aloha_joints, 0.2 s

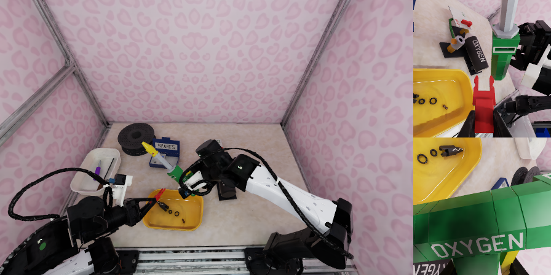R joints 51 80 75 -44 0 -86, 243 -11 234, 41 50 -76, 54 54 64, 45. L joints -53 20 36 -37 -1 -51, 131 129 249, 56 -74 -37, -33 -61 72, 19. Camera -105 -28 828, 66 -4 -75, -2 -100 3
[-0.928, 0.350, 0.628, -0.648, -0.013, -0.896, 0.21, 0.882, 1.391, 1.302, -0.768, -0.003, -1.497, 0.48]

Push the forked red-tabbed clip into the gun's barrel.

[-1.138, 0.453, 0.676, -0.522, -0.251, -1.027, 0.00, 0.878, 1.404, 1.303, -0.761, -0.027, -1.512, 0.00]
